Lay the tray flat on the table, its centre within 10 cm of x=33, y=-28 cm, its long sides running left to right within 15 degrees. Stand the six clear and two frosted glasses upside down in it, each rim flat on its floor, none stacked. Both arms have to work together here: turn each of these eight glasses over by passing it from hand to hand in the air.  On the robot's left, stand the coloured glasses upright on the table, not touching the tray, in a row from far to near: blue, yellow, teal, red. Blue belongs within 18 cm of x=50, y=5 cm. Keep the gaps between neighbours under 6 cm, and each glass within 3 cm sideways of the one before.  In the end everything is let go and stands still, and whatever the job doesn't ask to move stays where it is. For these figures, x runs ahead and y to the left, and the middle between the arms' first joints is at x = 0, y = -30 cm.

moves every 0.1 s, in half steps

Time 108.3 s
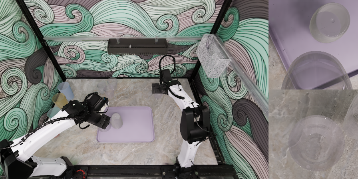C550 R549683407499581559600501500095 L458675341516593533592498462073

R504510499 L493496496
R503504497 L495498497
hold
hold
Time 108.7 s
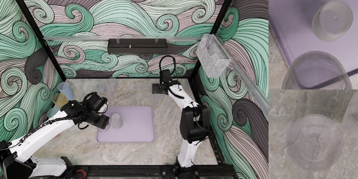C550 R549684407499581559600501500095 L457674341515593533593499462073

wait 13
R500530508 L502524500
R503558520 L500548498
R502552522 L500546498
R500554533 L500558498
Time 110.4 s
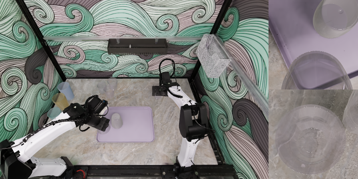C550 R550692407500583555600501499096 L457680340514594532593499463073

R496544542506498500500 L505564505
R495534545511498501500 L505568503
R495534547508498500500 L505568505
R497528544508498500500 L508558508
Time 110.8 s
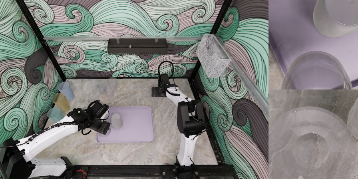C550 R550699411501583555600500499096 L456690340514594531593499463073

R497522544509498502500 L508556508
R495510545509498502500 L506552507
R496496549511498501500 L508544506
R494486549513498501500 L505540505
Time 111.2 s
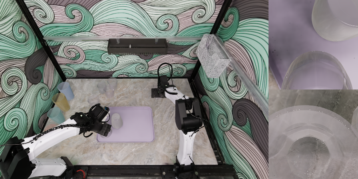C550 R551705414501584554600500499096 L457697340515593533593498462073

R493482547513498503500 L503538503
R494484541511498503500 L502536500
R494486541509498502500 L500534500
R493488539509498502500 L500534498
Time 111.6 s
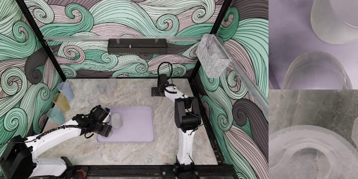C550 R551705417501583556600500498096 L457700341516593534593498462073

R493488537509498502500 L499534496
R495490530507498502500 L499530496
R494488526507498502500 L497524497
R496486524507498502500 L497518497
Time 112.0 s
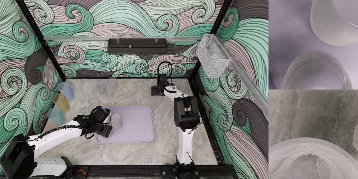C550 R551705419501583556600500498096 L458702341516593534593498462073

R493484520506498500500 L497518495
R493484520506498500500 L496518493
R493486520506498500500 L496518493495500503490
R493490514 L496516493
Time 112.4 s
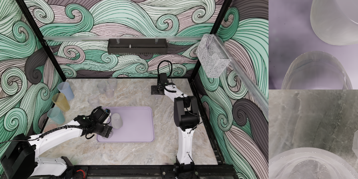C550 R551704421501582557600500498096 L457703341516593534593498462073

R496496507 L497510497
R497498505 L497506497
R499498504 L497506497
R499496504 L499506496
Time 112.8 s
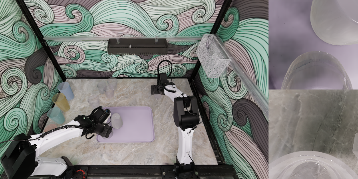C550 R550704421500582558600500499096 L457703341515593533593498462073

R499496502 L499506496
R499496502 L499506496
L497506497
L497506497
R500498502502500501471 L499506496498500500524
R500498502502500500471 L499506494498500500524
R500500500500500500484 L499504496498500500519
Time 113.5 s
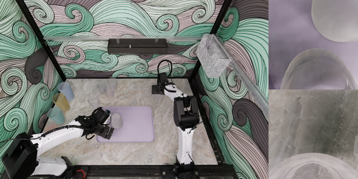C550 R550704422500581558600501499082 L457705340514594532593499463095

R500500498500500500485 L502492501
R502500500500500500485 L505488503
R502500500500500500485 L505488503
R500492498 L503480503
R500482498 L503472503
R494464493499502504490 L503452505501500496500
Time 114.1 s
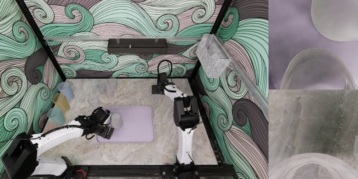C550 R550704422500581558600501499082 L457704340514594532593498463096

R489448488499502511490 L503436505502500493500
R471436476495504522490 L504428509500498485500
R460430463494508534490 L503430512497498478500
R446424450493510545490 L502444518492496469500
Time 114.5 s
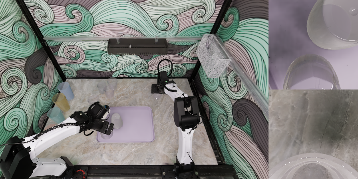C550 R548701420494584555600509497082 L459695343522592533593490465096

R434418442495512553490 L510454522492498461500
R424422437494512557490 L516460523493500454500
R420438429488510561490 L526456529495502448500
R419452425484510560490 L534450535498502445500
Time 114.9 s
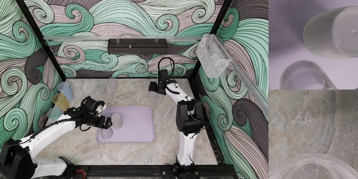C550 R538692413476581554594534491082 L458691347538588529591470472096

R421456425482510560490 L536446538500502442500
R422450427485510562490 L538446538501502440500
R418442430487510563490 L539446540501500440500
R420434436489510565490 L537450540499500440500
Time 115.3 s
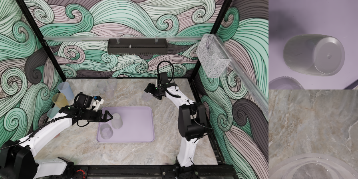C550 R529689404459577549581555481082 L461685352558576530581447476096

R419432440491510564490 L535456539497500441500
R419432442493510564490 L532460535495500441500
R419432442493510564490 L531460533495500441500
R419430442493510564490 L532456535497500439500
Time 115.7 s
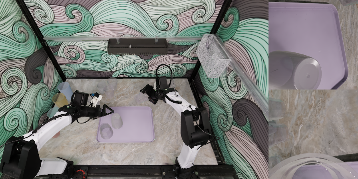C550 R519685395443567548562573472082 L464681358575559530566427482096

R420426444494510565490 L530452538499500438500
R422424445494510565490 L526448539499500438500
R423424447494508565490 L524444539501500440500
R425422449496508565490 L524440539501500440500
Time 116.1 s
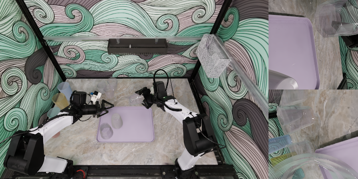C550 R508680387430553548538585463082 L467678364587539531544411489096

R425420449496510565490 L522440538504498441500
R432420451497510563490 L520438538504498441500
R437418456499510560490 L518434539506496441500
R455424470502508549490 L523432535507496447500
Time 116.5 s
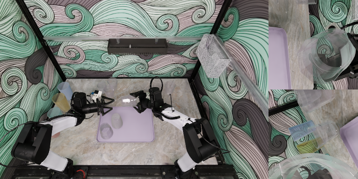C550 R497676379421537549514589456082 L470675370592518534520402496096

R470430479504508540490 L530432530510496450500
R485440491507508529490 L544436518513498462500
R494450493509506518490 L550446510514498472500
R499456494509504512490 L545456505514498480500
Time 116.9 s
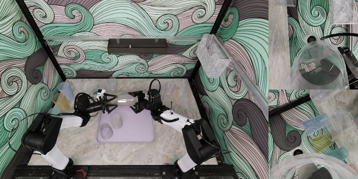C550 R494672378419529551503589454082 L477671372594502534504400497096

R500462494511504510490 L533462510513496486500
R500464492510502508490 L526468514514494490500
R500466492510502508490 L524470514513494495500
R500472492510500506490 L522472513513494495500
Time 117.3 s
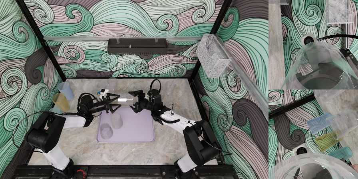C550 R494669377418525552500590457082 L482669372594499534501400496096

R500482498507500502490 L520476514514494497500
R500496500 L512482514512494497500
R500504500 L512482514512494497500
R500504500 L514482513512494497500
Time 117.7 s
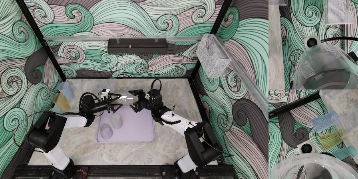C550 R494667377418523553499591459082 L484669372594499534500400496096

R500504500 L515480511512496497500
R500504500 L513482509512496497500
R500504500 L507482511510496498500
R500504500 L503484512510496498500
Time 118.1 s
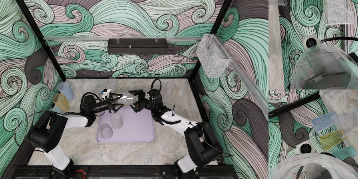C550 R494667377418523553499591459082 L485669372594499535500400496096

R500504500 L503484512510496498500
R500504500 L502484510510496498500
R500504500 L502484510510496498500
L502486508510498498500
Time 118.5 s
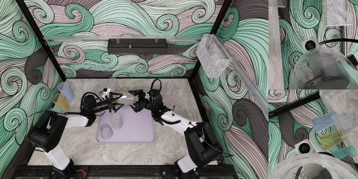C550 R494667377418523553499591459082 L486668373593498536500400495096

L501486504510498498500
L500490502508500498500
L500494500
hold
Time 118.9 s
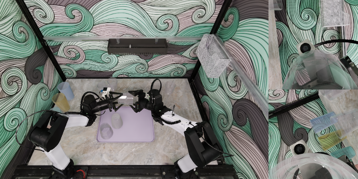C550 R494668377418524553500591459082 L486667374593496536499400492096

hold
hold
hold
L500500498498500500460
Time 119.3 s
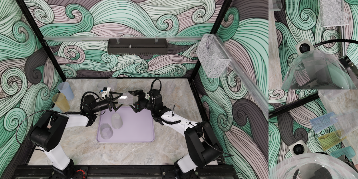C550 R494668377418524553500591458082 L486666374593496536499400491096

L500500498498500500460
L500502498498500500478
L500502498498500500484
L500502498498500500484
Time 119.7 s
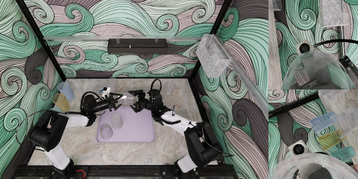C550 R494668377418524553500591458082 L486666374593496536499400491071

L500502498498500500484
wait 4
R500500500500500502515
R500500500500500500515
R500500500500500500512
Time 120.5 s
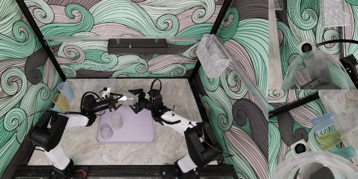C550 R494668377418524553500591459095 L486667374593497536499400492071

hold
L500494498
L500494498
R508500500 L492494500
R516500500 L485494500
R537502501 L475496498501498506490
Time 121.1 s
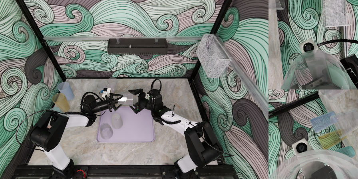C550 R495668377418523552500591458096 L486668374593497536500400493071

R558504502501498496500 L467494498501498512490
R579508509502498485500 L459498500498496523490
R587512509504496476500 L459508502494494533490
R577520511503490464500 L468516502490494542490
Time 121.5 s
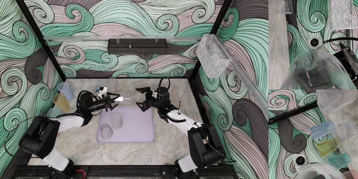C550 R507669381421528555504592460096 L480667373592507539510401494071

R570520517505486455500 L472516505489494546490
R566518523508484451500 L471518507487492549490
R566536523503482448500 L467526508486488551490
R567560522496484445500 L465532507485486553490
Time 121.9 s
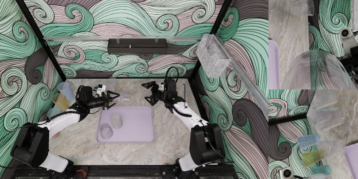C550 R518666389426539555526592470096 L478667374587528542531405498071

R569568520494484444500 L462530505483486556490
R570562517496486443500 L463526501485488555490
R575554520497488441500 L463522499485488553490
R578552522497488441500 L466522494485488553490
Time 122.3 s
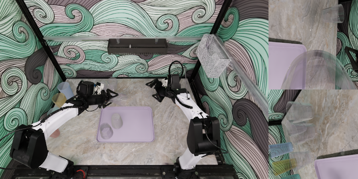C550 R529670395436555553550583475096 L473668376574551545554416507071

R580554523497490441500 L465524492485488553490
R582556523497490441500 L464526495485488555490
R583556520495490441500 L460532498483488556490
R584552522495492441500 L459538500479486557490
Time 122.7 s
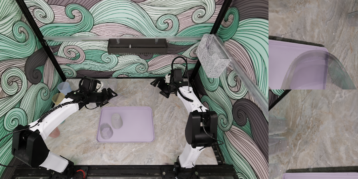C550 R540673402450568554571568481096 L470668376557568547572431513071

R586548524498492443500 L456540499479486557490
R586546524498492443500 L456536497479486557490
R587546526498492443500 L455532495481486556490
R587544527497492441500 L453530495481486556490
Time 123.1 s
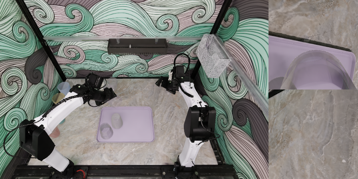C550 R551676409467576556587548487096 L466670376536582544585451521071

R587544527497494441500 L451530496481484556490
R584540524496494445500 L451528494481484556490
R577536520496496452500 L452528491482486552490
R568532516496496458500 L454526491483486546490
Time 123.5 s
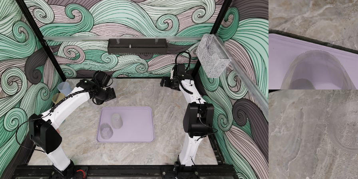C550 R562680415484580559597525492096 L463671377515590541592473526071

R559530512495498464500 L456522490485486539490
R550526510495498470500 L461520491486488534490
R541522508496498476500 L467516490489490530490
R537520509497500480500 L471516491488490526490
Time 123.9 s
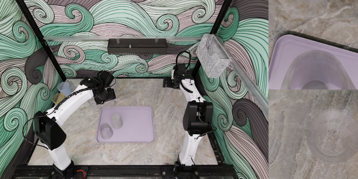C550 R567682417493581559599512495096 L461672377503592539594485529071

R533518508498500482500 L473516490489490523490
R526516506497502486500 L476514494490490519490
R526516506497502488500 L476514494490492519490
R527516508497502488500 L476514494490492519490
